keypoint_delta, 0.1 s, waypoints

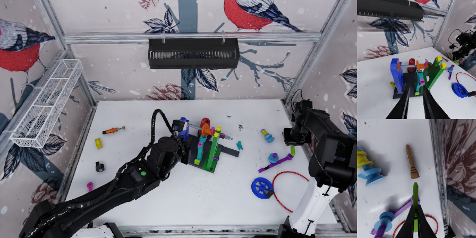R 523 796 526, 22 97 13, 95 -18 -24, 7. L 26 614 427, 47 32 82, 88 -10 -46, 25. Camera 876, 0 76 65, 100 0 0

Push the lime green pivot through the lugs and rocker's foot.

R440460519497477569489484569 L473461510532442480549437490
